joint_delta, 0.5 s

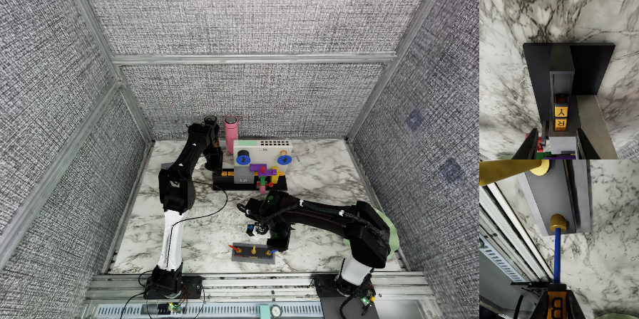R joints 59 101 75 -81 -7 -14, 110 -83 96, -25 -18 -95, 93 -33 -17, 16. L joints -13 137 135 -84 15 -103, 453 152 119, 1 -26 -96, 100 -1 1, 36. Camera -118 64 887, 63 0 -78, -1 -100 -1

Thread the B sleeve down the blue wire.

R502500490516498508484 L500500500500500500499
